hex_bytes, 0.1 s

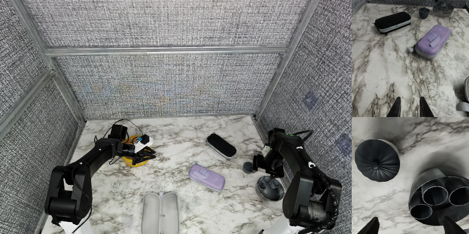R 404 763 375, -1 100 -2, 95 0 -32, 74. L -104 721 447, 89 45 12, 14 -2 -99, 21. Camera 864, 0 72 69, 100 -1 0

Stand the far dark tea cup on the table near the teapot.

7BE83B80080480481031A800800800800800800C22
